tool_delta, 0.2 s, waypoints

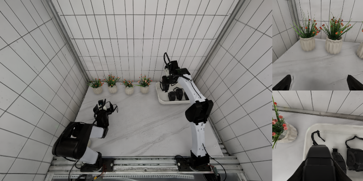R 252 606 609, -7 84 53, 99 0 13, 45. L -257 685 433, -27 18 95, 96 3 26, 93. Camera 796, 0 76 65, 100 0 0

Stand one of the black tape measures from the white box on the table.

R495500512500498500484 L500500500
